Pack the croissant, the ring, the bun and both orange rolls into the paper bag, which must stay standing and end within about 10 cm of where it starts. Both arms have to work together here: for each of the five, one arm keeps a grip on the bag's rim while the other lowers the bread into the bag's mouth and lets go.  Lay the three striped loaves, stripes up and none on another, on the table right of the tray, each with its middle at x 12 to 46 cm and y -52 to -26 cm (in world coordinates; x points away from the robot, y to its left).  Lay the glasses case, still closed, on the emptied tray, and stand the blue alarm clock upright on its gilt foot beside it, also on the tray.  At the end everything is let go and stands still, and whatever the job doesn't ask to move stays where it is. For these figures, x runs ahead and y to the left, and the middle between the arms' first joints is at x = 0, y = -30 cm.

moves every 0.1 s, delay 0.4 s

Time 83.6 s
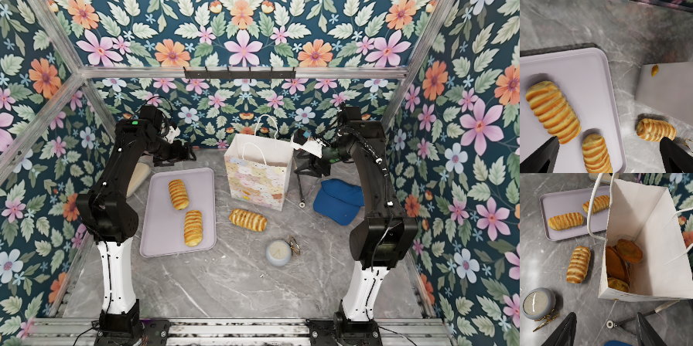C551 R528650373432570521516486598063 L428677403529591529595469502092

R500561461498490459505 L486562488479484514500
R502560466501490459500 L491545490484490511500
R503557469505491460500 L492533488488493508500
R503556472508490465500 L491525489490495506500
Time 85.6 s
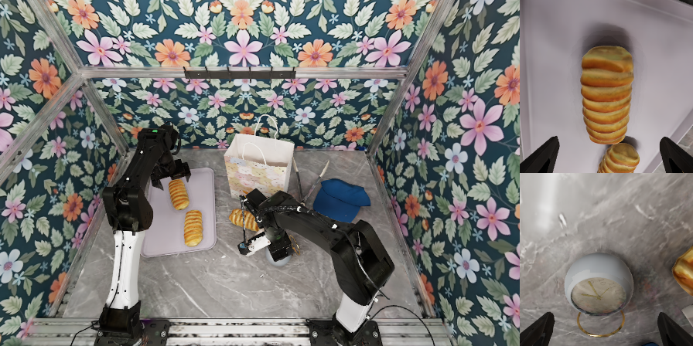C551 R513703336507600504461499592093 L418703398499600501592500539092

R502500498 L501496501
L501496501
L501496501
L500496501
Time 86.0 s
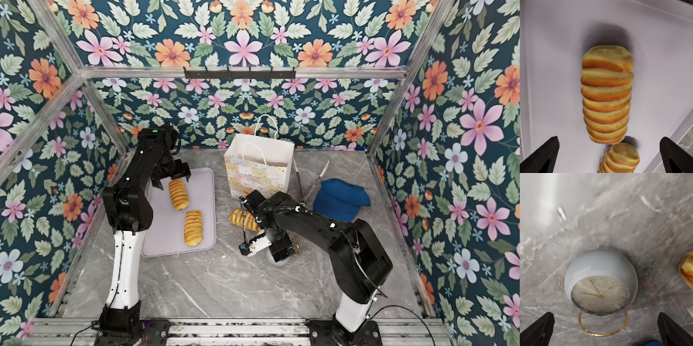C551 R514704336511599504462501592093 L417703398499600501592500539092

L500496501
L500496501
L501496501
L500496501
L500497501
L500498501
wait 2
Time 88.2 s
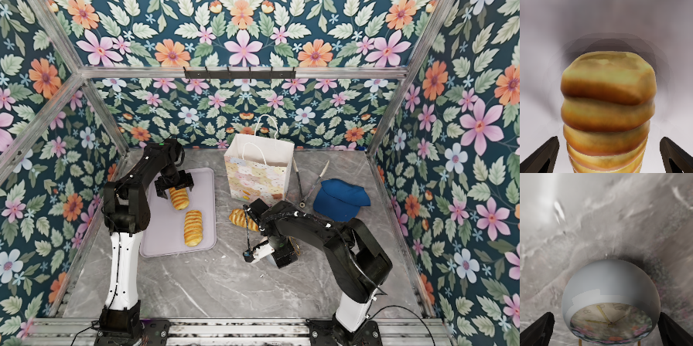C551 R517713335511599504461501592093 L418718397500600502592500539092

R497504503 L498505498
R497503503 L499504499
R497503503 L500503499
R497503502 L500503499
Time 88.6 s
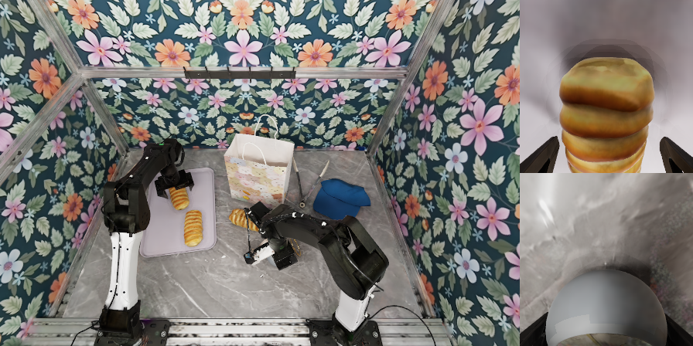C551 R517717335512599504461501592093 L417718398500600503592499539092

R497503502 L500503499
R498502501 L500503499
R498501501 L500503499
R498500501 L501503499
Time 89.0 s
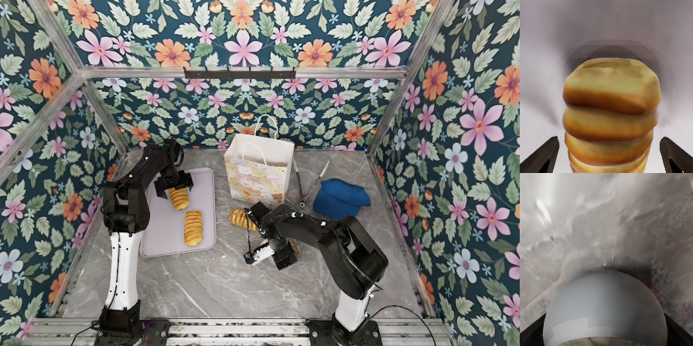C551 R517718335511599504461501592093 L417719398500600503592499539092

R498500501 L500503499
L500502499
L500502500
L500502500
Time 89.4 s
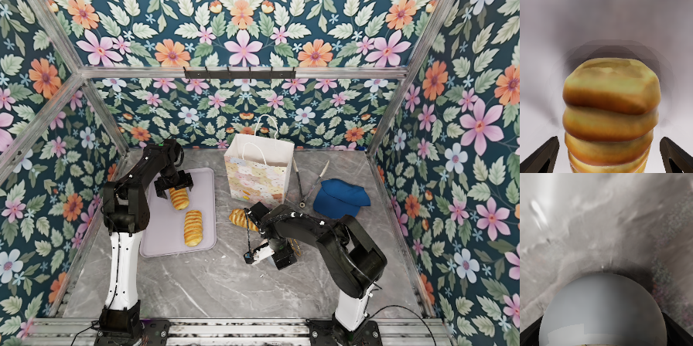C551 R517718335511599504461501592093 L417719398500600503592499539092

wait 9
L500499501
L500498502
L500498501
R500499500500500500460 L500498501500500500460
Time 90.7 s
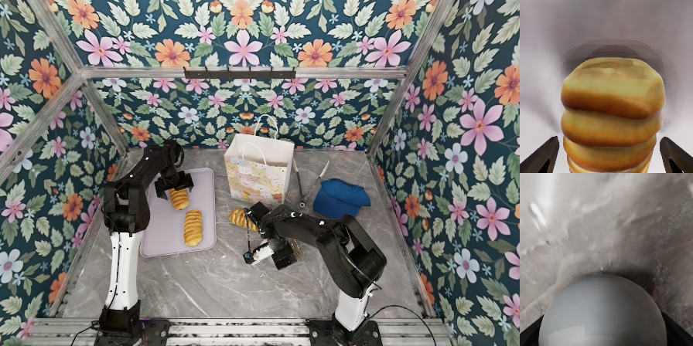C551 R517718335511599504461501592093 L417720398500600502592500539092

R500499500500500500460 L500499500500500500460
R500499500500500500460 L500500500500500500460
R500499500500500500460 L500501499499500500460
R500499500500500500460 L500501499499500500460
L500501499499500500460
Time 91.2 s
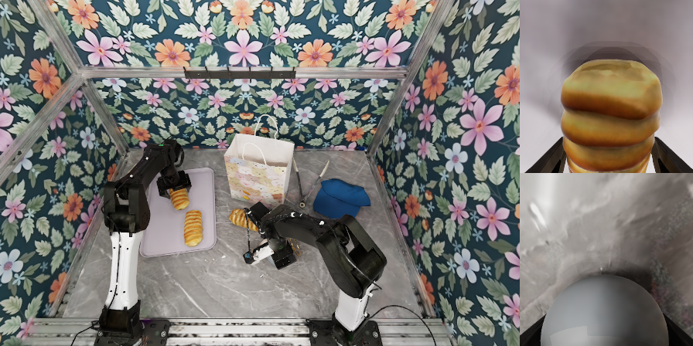C551 R517718335511599504461501592090 L417719398500600503592499539066

R503485498499501499490 L500486497
R507471496498503498490 L501472496
R518451504502511502490 L507449497505499500490
R530435512507519506490 L514434496510499499490
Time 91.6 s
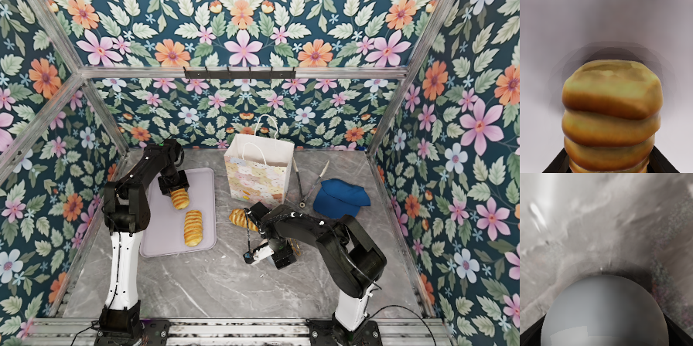C551 R517718335511599504461501592090 L417719398500600503592499539056

R543433519512528509490 L536439482509499498490
R547440521515533511490 L556441472509500498490
R546460520514535510490 L571455460506501497490
R544474519513536510490 L574470454504500497490
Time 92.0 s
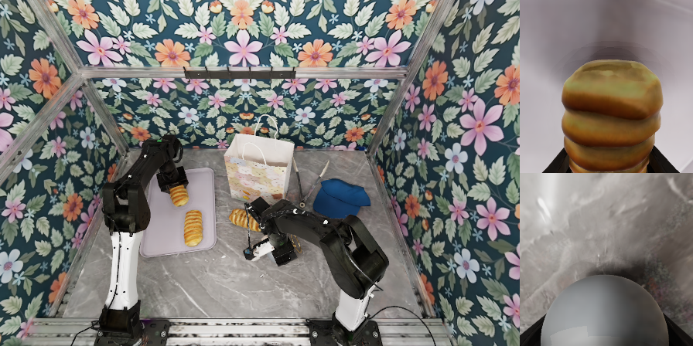C551 R520710338509600504468499595090 L417713399500600504592499539056

R543483517513536511490 L567482451502498497490
R543485517515537511490 L561485450502496497490
R542481518518537512490 L559485451503496496490
R542477520520537512490 L558485450503496496490
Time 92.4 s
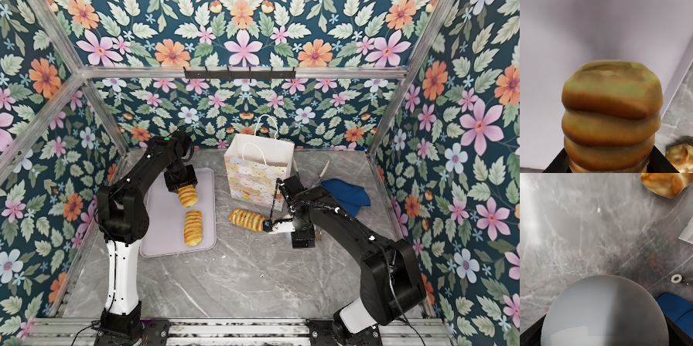C551 R536694345503598518504482598090 L437700386501600507594497534056

R544476518522536512490 L560486449503496496490
R545476517522535511490 L561489448503496496490
R542478512521531509490 L561491448502496496490
R538478510520528508490 L559492448501496497490
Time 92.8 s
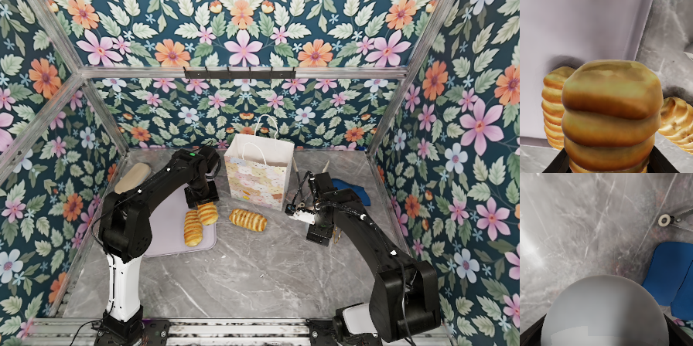C551 R550692348504596526537474589090 L453700370501600503595498532056

R528481509518522506490 L560492449502496495490
R521482509517517505490 L560493448503496495490
R510485511514511503490 L556506450503498494490
R504486511512506502490 L551519453502499494490
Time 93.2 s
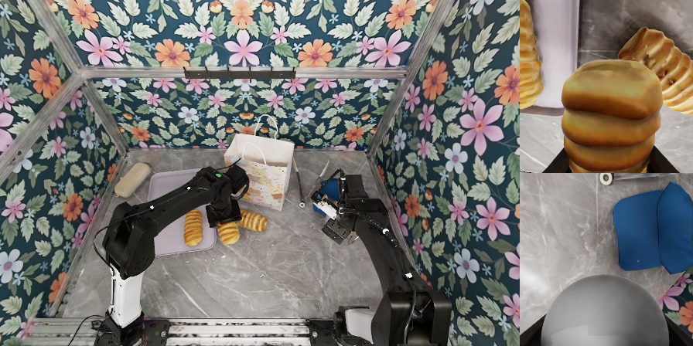C551 R568687349510591539570465562090 L476700350502600503596497527056

R500487512510503502490 L528539469500498497490
R500488511510503501490 L509552483499496500490
R500488510510502501490 L496551495498495501490
R501488510510502501490 L495541498499495501490
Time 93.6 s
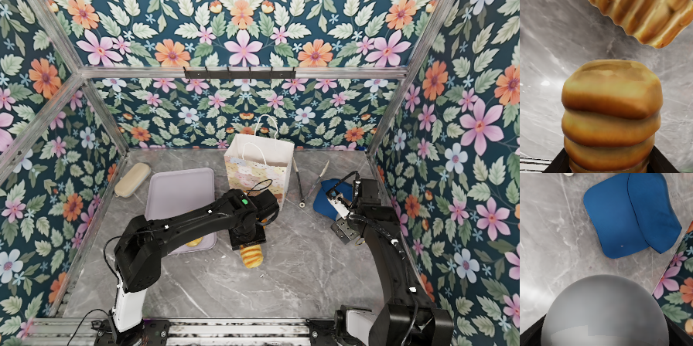C551 R573685348513589543578464551090 L493701333506600504597493523056

R501489509508502500490 L500521501501496499490
R501491508506501500490 L503508502501497498490
R500495506504501500490 L501503502501498498490
R500497503 L499503500
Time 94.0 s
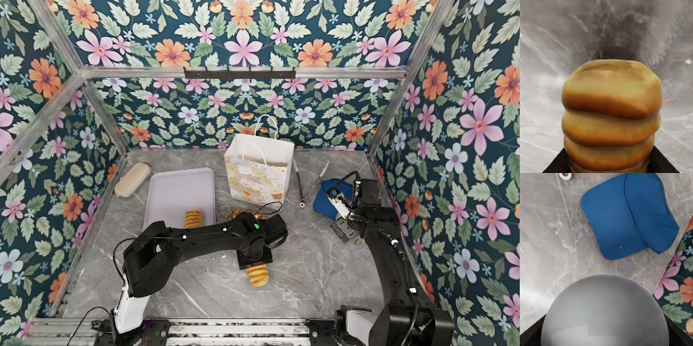C551 R572685349513588546579463548090 L495717325503600502597497523056

L498503499
L496503498
L496502498
L498500499
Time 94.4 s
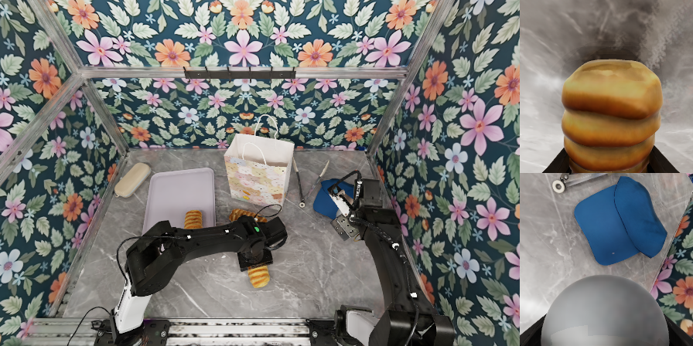C551 R573683351514585550580461545090 L497718326506600503597494524056

hold
L500498501
L500498501
L500498500
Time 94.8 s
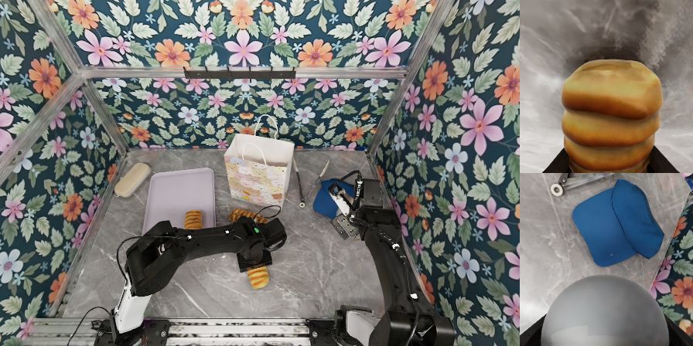C551 R573682351514585551580460545090 L496719325505600503597495525056

L500498500
L500498499
L501498499
L500498500
L501498500
L501498500
L501498500
L501498500
L500498500
L500498500
L501498500
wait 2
L501498500500500500535
L500498500500500500535
L500498500500500500529
hold
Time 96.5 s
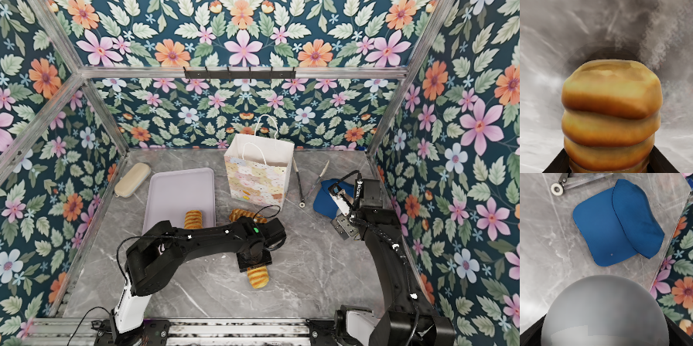C551 R573682351514585551580460545090 L496720326505600503597495525056

hold
hold
hold
L495485497499501502500
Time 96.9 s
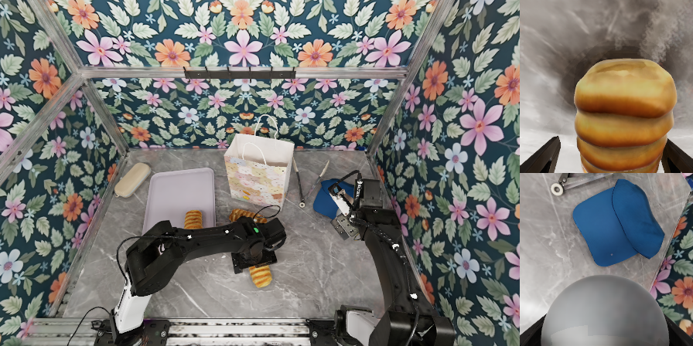C551 R573682351514585551580460545090 L496720326505600503597495525089

L489470493497501504500
L489448501499504502500
L489434510501506499500
L467445524501507500500
L444464533500507503500
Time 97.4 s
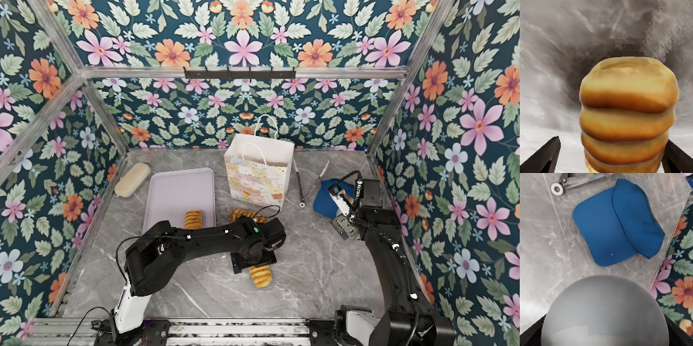C551 R573682351514585551580460545090 L495717325503600502597497526089

L425484536499508507500
L421495535498509508500
L423501532498512507500
L426502533498513506500
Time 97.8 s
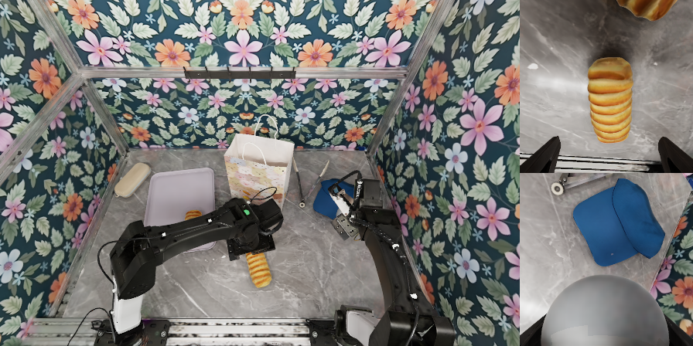C551 R573682351514585551580460545090 L489696333509599505597490523089

L427505535499512505500
L428507537500511504500
L435515530500509504505
L443521525500508503505
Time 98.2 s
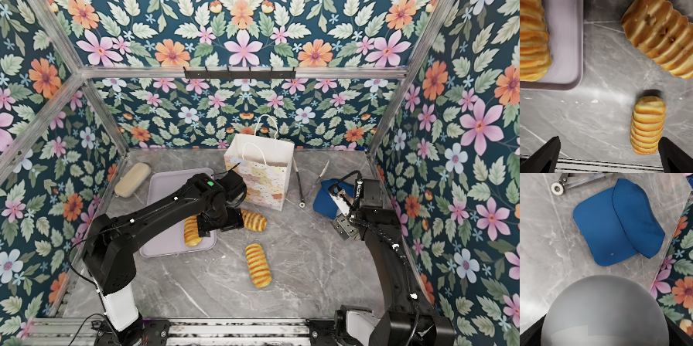C551 R573682351514585551580460545090 L468693345505600505597495522089

L465529512499508503500
L483533505499507503500
L496527502499506502500
L500519503500505502500
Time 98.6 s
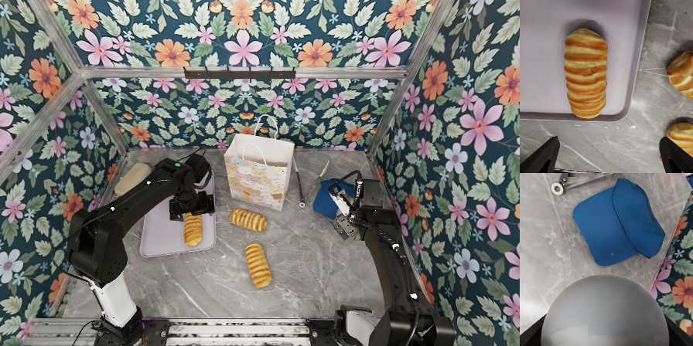C551 R573682351514585551580460545090 L444693358502600504598497520093

L501512505500504501500
L501512503500503502500
L500512502499502502500
L500512502499502502500
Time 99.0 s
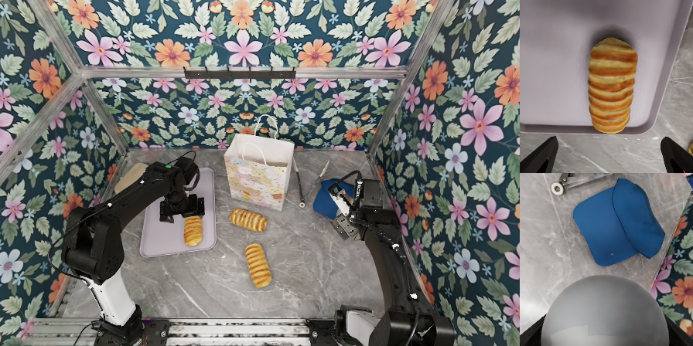C551 R573682351514585551580460545090 L437699359501600502599499517094

L499512501
L499511500
L499509500
L499504500
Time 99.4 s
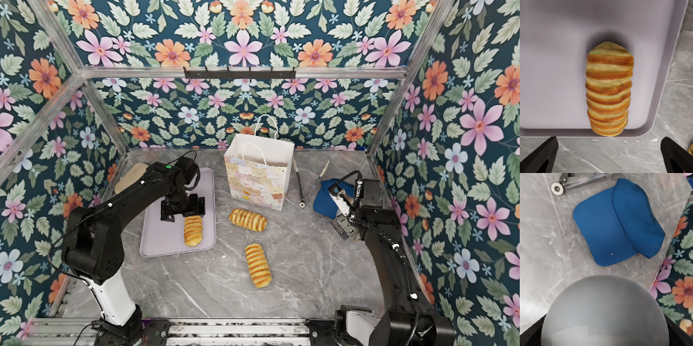C551 R573682351514585551580460545090 L438699359501600504599498516094

hold
hold
hold
L502513504501500499500
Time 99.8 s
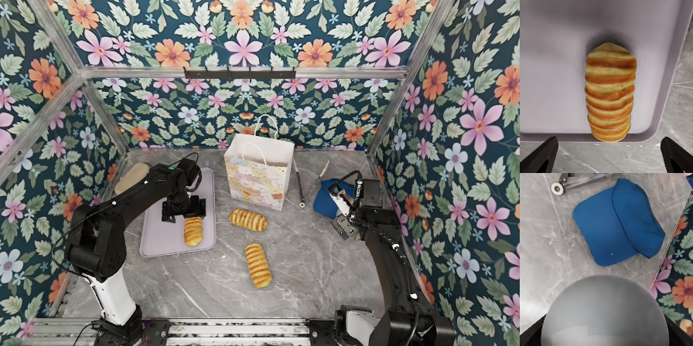C551 R573682351514585551580460545090 L437702360500600502599500514094

L504527508503499499500
L503539507
L503543506501499499500
L502536505
L502529505501499499500
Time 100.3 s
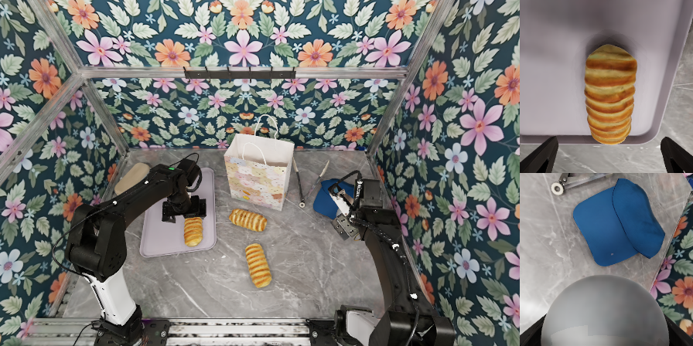C551 R573682351514585551580460545090 L438705360500600503599500514094

L502516505
L502507505
L502502504
L501500502
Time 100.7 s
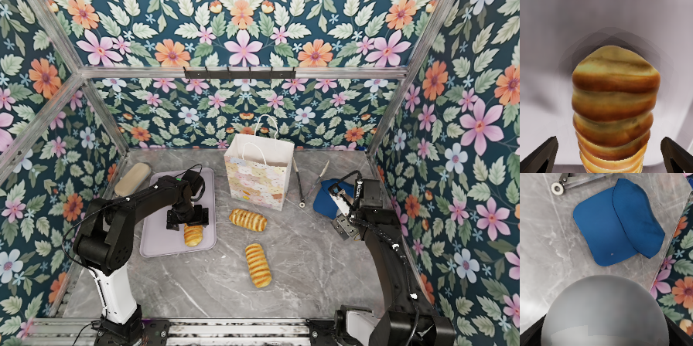C551 R573682351514585551580460545090 L437718359499600501599501514094

hold
hold
hold
L500500500500499500460
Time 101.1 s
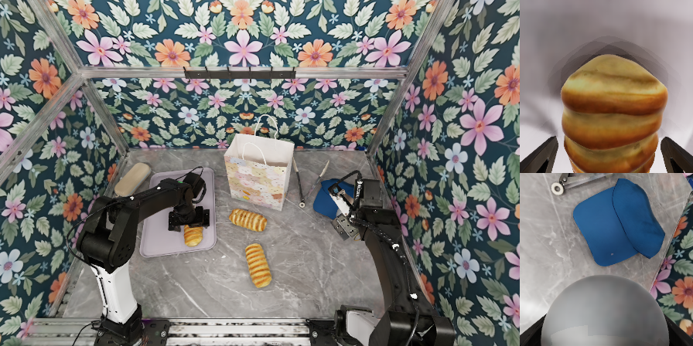C551 R573682351514585551580460545090 L438720360499600502599500514094

L500500500500499500460
L501500499500499500460
L500500500500499500460
L500500500500500500460
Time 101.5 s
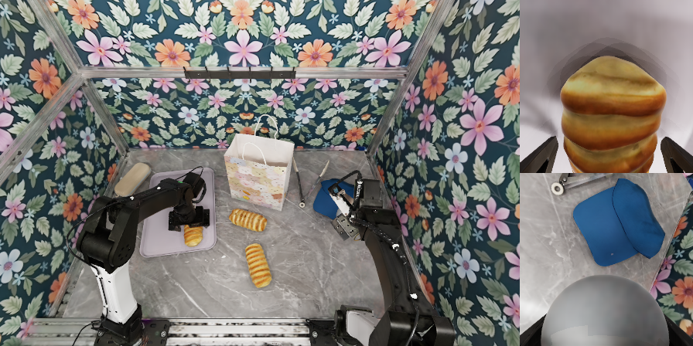C551 R573682351514585551580460545090 L438720360499600502599500514077

L500500500500500500460
L500500500500500500460
L498486494497499501490
L497471488495498501490
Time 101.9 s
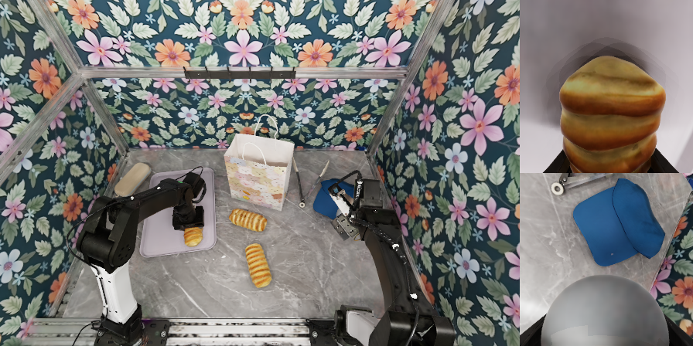C551 R573682351514585551580460545090 L438720360500600502599500515055

L507447496499496500490
L518427506505494498490
L545430508509495496490
L564444500509495496490
L576466487505495496490
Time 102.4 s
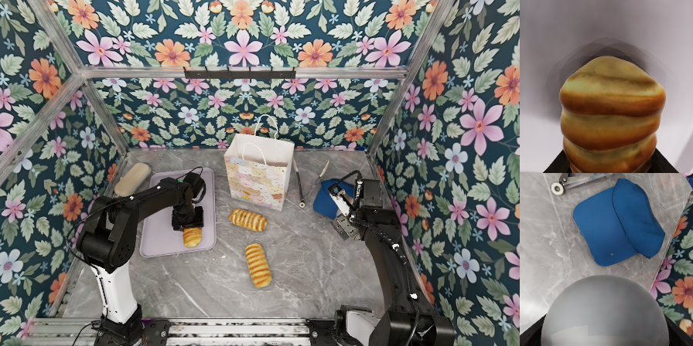C551 R573682351514585551580460545090 L437718359498600499599502516055

L577479482503494496490
L575487484502493496490
L574492487502492496490
L575493489502492495490
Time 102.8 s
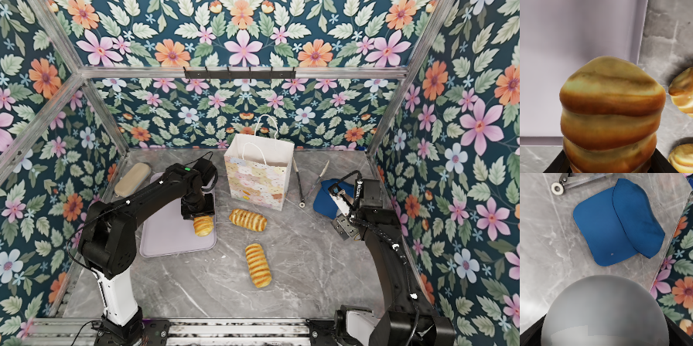C551 R573682351514585551580460545090 L457699360503600508598495517055

L577492489503492494490
L577494488503492493490
L577496488502492493490
L576503485502493493490
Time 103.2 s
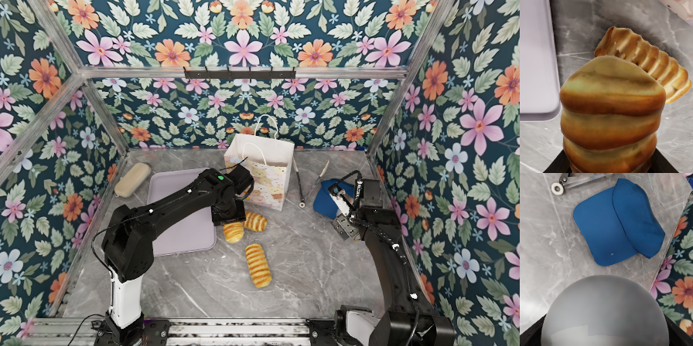C551 R573682351514585551580460545090 L483698353508599509598491518055

L576509483501495493490
L547534481497496501490
L520554483494496508490
L501553491492496512490
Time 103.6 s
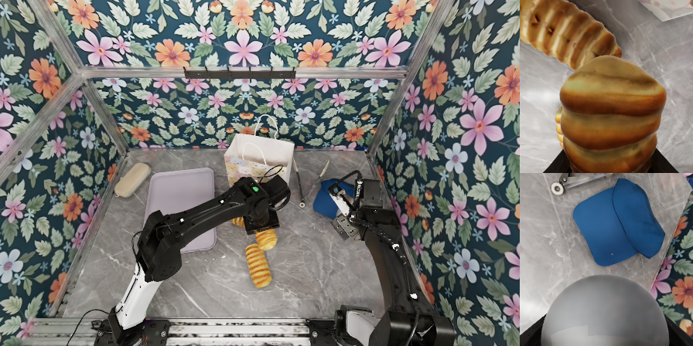C551 R573682351514585551580460545090 L510698347515598512596482522055

L498540502494496510490
L502520507497498506490
L501505507499499503490
L497496504
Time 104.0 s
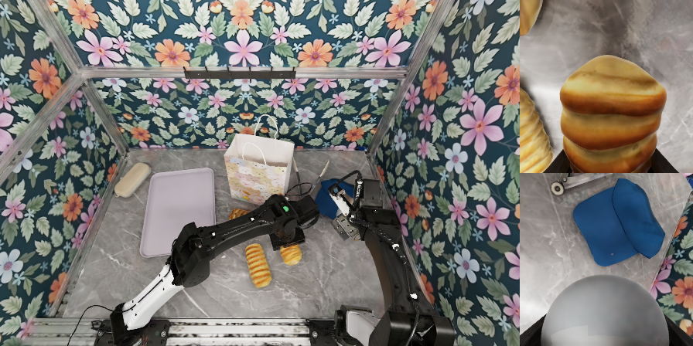C551 R573682351514585551580460545090 L523713339511599507596488523055

L494495503
L493497502
L495497503
L496497504
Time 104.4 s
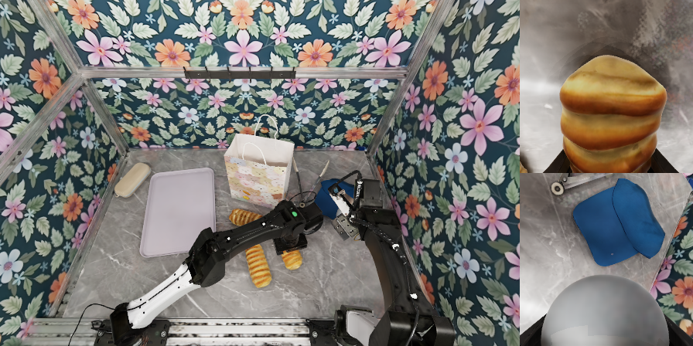C551 R573682351514585551580460545090 L526720340507600505597492525055

L497496504
L497497504
L498499502
L498501500
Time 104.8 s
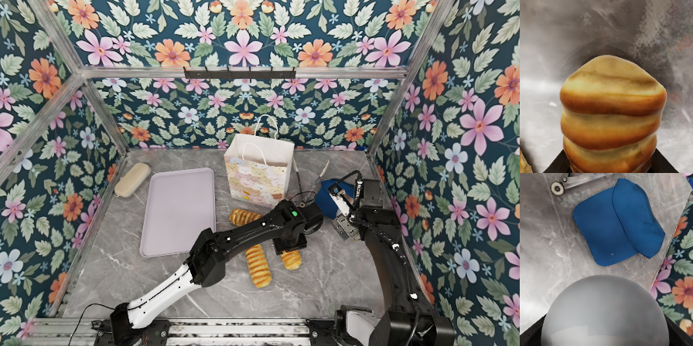C551 R573682351514585551580460545090 L525720340506600504597493525055

hold
hold
hold
hold
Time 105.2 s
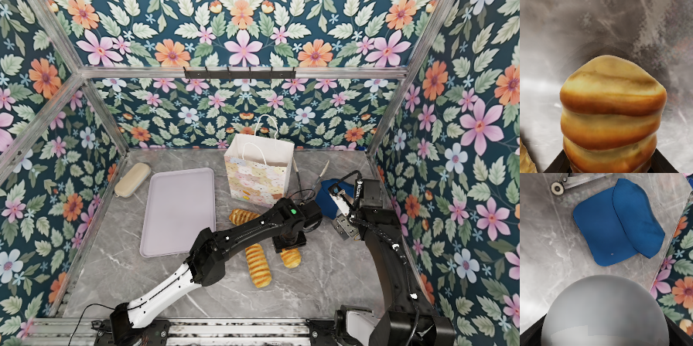C551 R573682351514585551580460545090 L524719341505600505596494526055

L501500500500500500536
L501500500500500500536
L501500499500500500530
L499501499
hold
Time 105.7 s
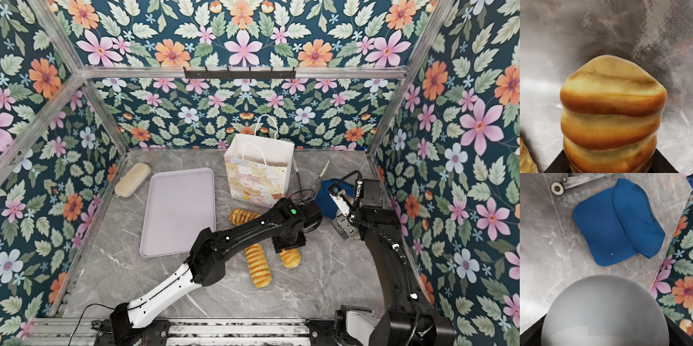C551 R573682351514585551580460545090 L524719341505600505596494526059

hold
hold
L503490501502500496500
L507480503505500492500
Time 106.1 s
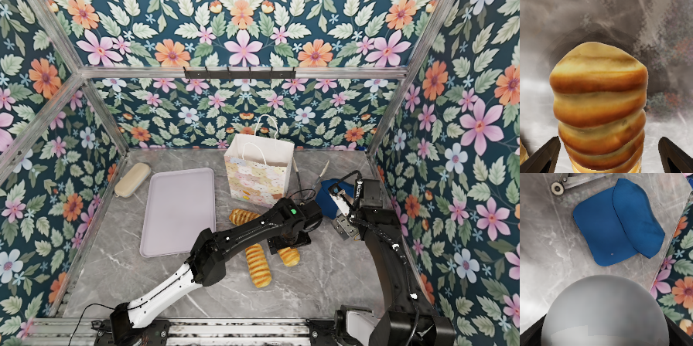C551 R573682351514585551580460545090 L524719341505600505596494526090

L505452503508502487500
L505422504511504482500
L488412518511506482500
L473413530511508483500
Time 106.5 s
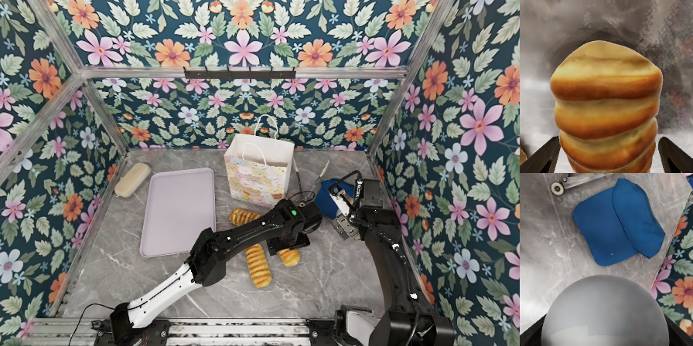C551 R573682351514585551580460545090 L522722340502600503597497526090

R488497513506500501490 L451431538508508488500
R477493525513500503490 L437449540506509493500
R453492533518497506490 L432460531505511495500
R438491537522495509490 L433462522505513495500
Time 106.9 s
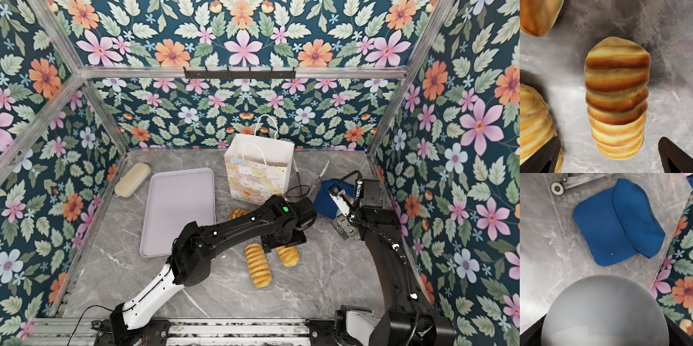C551 R573682351514585551580460545090 L517703341513599509596485522090

R426488533523494513490 L433461512506515494500
R422486530524495516490 L433459508508515493500
R421483523523495519490 L431464501509516493500
R419481517522495522490 L430468496510516494500
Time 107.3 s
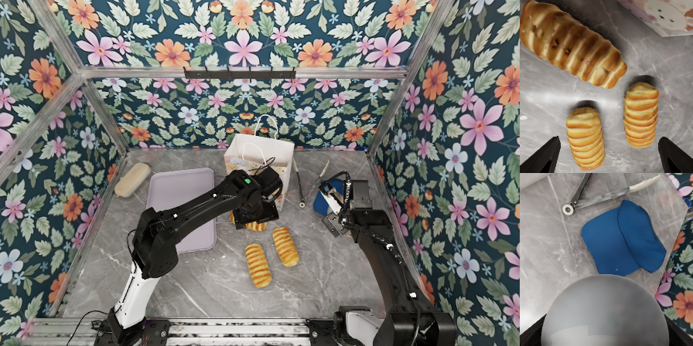C551 R563682355509581558578458546090 L496694353514598511597484520090

R419477513520495525490 L430475494510518495500
R417473511518495527490 L430479494511519495500
R417469511516495528490 L430482503513520496500
R416467510514494529490 L430484512514520497500
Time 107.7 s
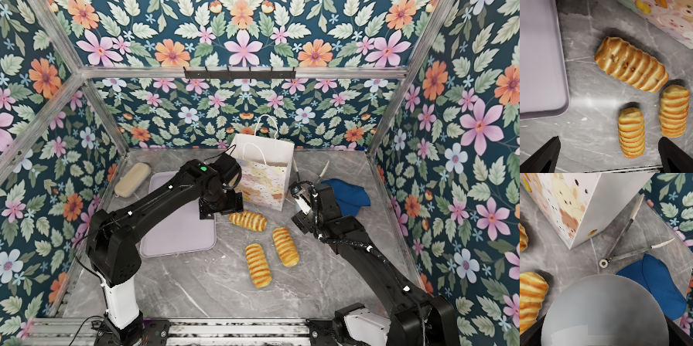C551 R534682361488568572576459551090 L466686356516598512598483510090

R416465512512493529490 L437484531515520498500
R414459516512493530490 L442486545515519499500
R410453522511492531490 L449488558515519500500
R407450525511491532490 L453490568515518501500
